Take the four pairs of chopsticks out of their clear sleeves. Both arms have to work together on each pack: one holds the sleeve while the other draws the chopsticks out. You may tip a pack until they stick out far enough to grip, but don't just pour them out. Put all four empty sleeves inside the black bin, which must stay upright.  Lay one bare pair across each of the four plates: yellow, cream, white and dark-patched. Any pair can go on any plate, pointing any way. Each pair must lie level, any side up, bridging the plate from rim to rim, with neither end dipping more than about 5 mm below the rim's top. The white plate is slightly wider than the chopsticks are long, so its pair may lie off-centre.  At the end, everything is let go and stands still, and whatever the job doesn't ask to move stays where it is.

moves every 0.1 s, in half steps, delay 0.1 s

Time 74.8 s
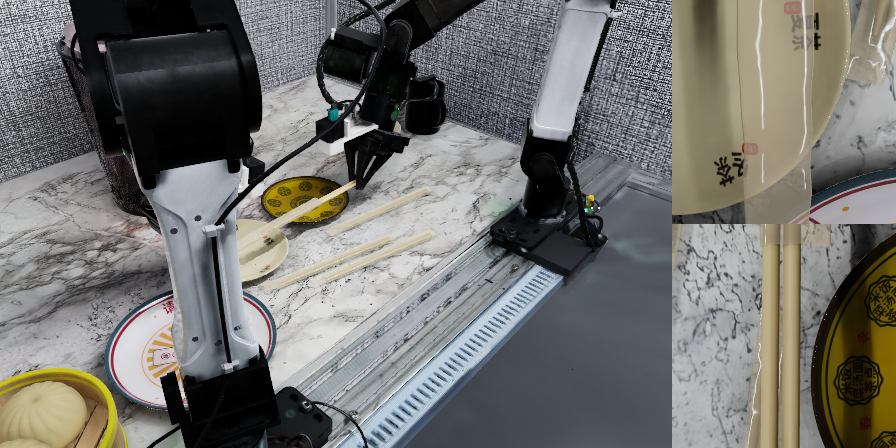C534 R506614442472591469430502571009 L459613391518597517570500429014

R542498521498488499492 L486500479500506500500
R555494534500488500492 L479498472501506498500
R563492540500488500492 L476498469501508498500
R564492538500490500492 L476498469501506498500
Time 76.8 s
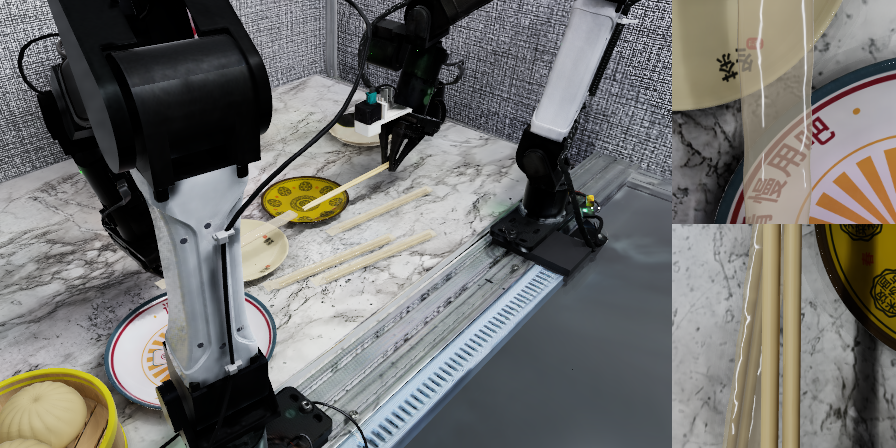C534 R520613456472591469429502571009 L451613384518597518571500430014

R498500506502508501492 L496478499502500504500
R496500512502514501492 L490458497503500510500
R496500522502522501492 L475410506512498521500
R496502529503530500492 L460370517520496533500
R496502539503536500492 L448340523525496544500
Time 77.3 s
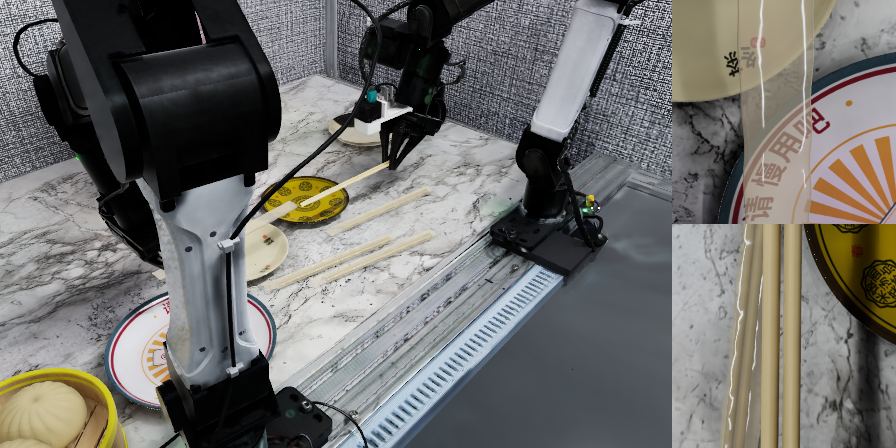C534 R521613457470591470433502574009 L450606384514597521571505430014

R498502543503542500492 L444332521525494546500
R499502552503548500492 L441334518522492547500
R501504556504550498492 L438336519522490547500
R503504560504550498492 L435336524520490550500
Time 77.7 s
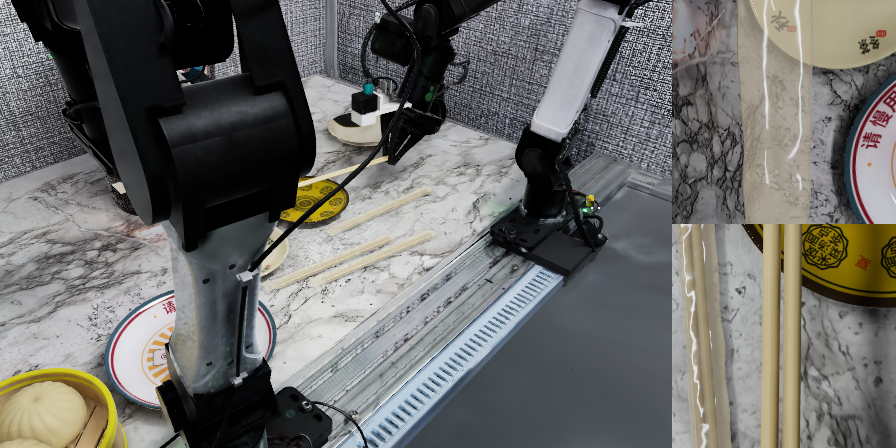C534 R521613462465590475448504585009 L442579389493592539568533434014

R503504560507550498492 L430334527522488551500
R504504561507552498492 L420336537518488556500
R504502561507552498492 L409344544515484556500
R505502564507552498492 L392358561508482563500
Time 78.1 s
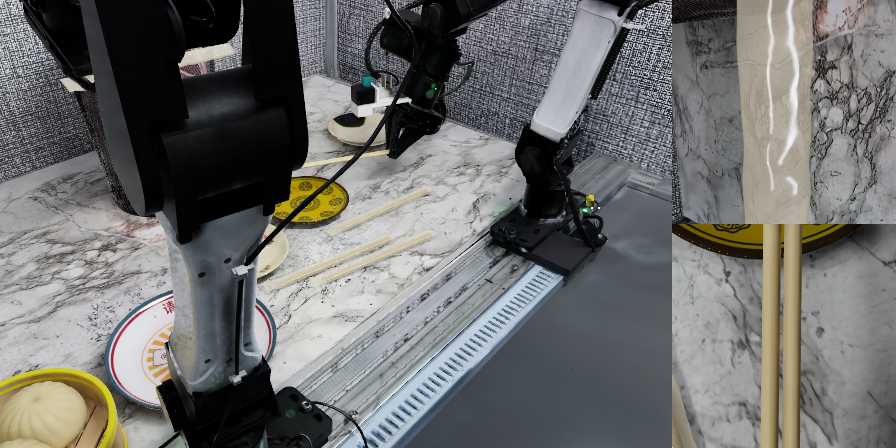C534 R523613469461591483469505595009 L432552395470581551559558443014

R504502565507552498492 L377368570503480570500
R506502565508552499492 L364398588491478576500
R506504565507552500492 L356420602484476581500
R508504566507552500492 L365452614474480581500
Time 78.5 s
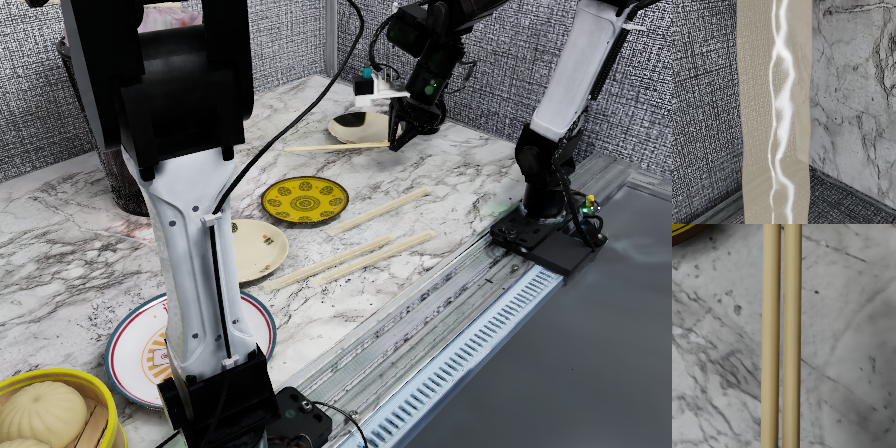C534 R524614476459591492492505600009 L416535408445568549542573445014

R507500568507554500492 L380470617468484579500
R507500568508554499492 L425478624462496574500
R507500568508554499492 L464476628462506571500
R508502569508554499492 L496484632464512565500
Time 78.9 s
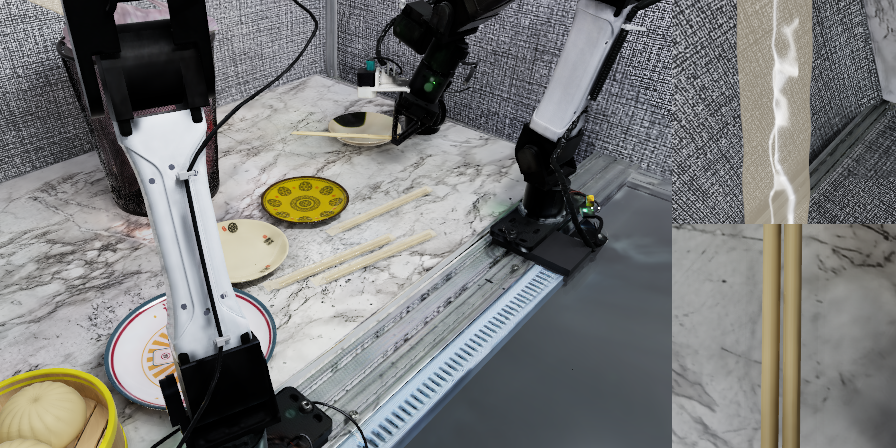C534 R526614483459591502516505599009 L402538429426556537517569429014

R510502570508554499492 L510496633467512560500
R509502572508554499492 L509524614471502548500
R509504572507554500492 L508548596477494538500
R510502573507554500492 L501562568482490527500
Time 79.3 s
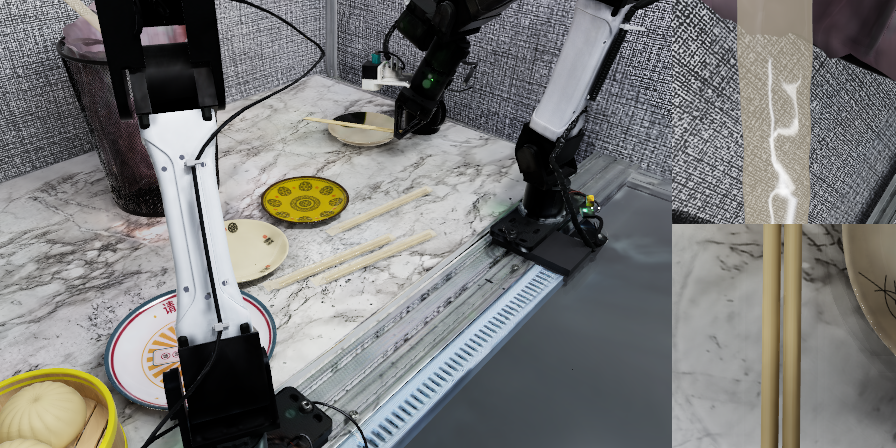C534 R529614490461591511538505592009 L406544450419546536493554416014

R509500574510554500492 L497562550486486522500
R506496572510548500492 L495550536491486518500
R503494570512544501492 L493550532495486516500
R500490567512536501492 L494544525496488515500
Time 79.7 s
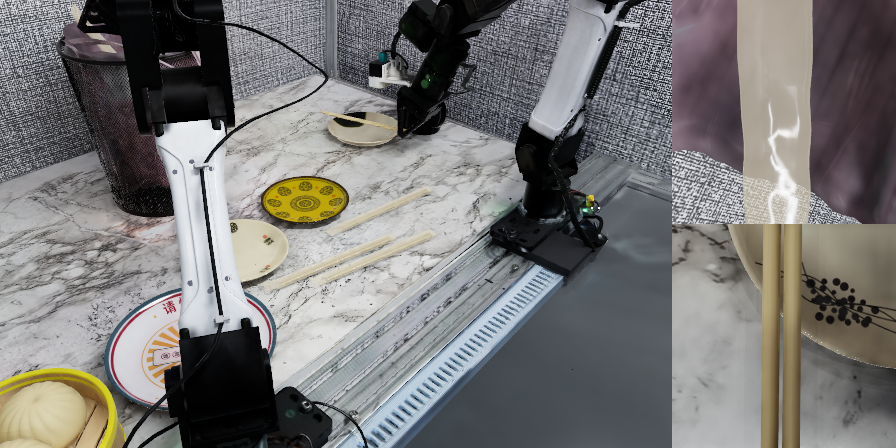C534 R531616495465592518557506582009 L407558459416546530491541409014

R497490560512532501492 L494536521498488513500
R495488554512522501492 L494534518498488513500
R494490545512516501492 L494536518499490512500
R493490542513512500492 L496518512502490511500
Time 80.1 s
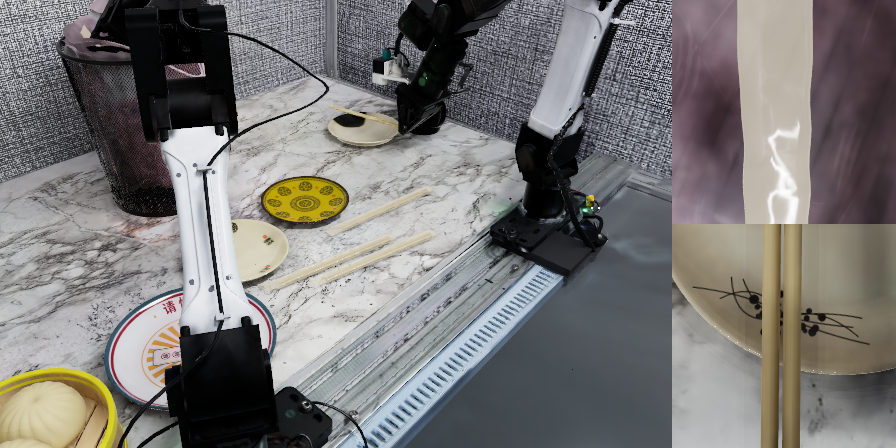C534 R532616499468592521566506575009 L407565461415546526491536407014

R493490540513510500492 L497502508504490511500
R491488538513510500492 L495492506507490510500
R490488537513508502492 L494490505507492510500
R491488536513508502492 L495492504507492510500
